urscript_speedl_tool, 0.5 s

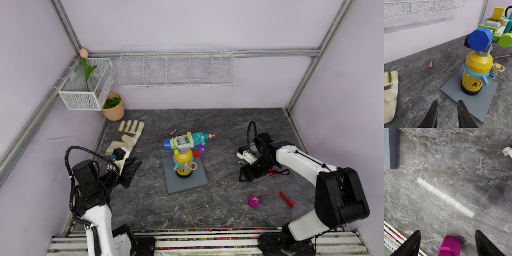R 246 800 370, -35 94 -3, 82 32 46, 70. L -213 649 361, 56 29 77, 81 1 -59, 23. Camera 878, 0 77 63, 100 0 0

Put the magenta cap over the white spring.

speedl(in_tool([-0.082, -0.001, -0.004, -0.40, -0.50, 0.63]), a=5) # right
rq_move(61) # right
speedl(in_tool([0.000, 0.000, 0.000, 0.00, 0.00, 0.00]), a=5) # left
rq_move(193) # left
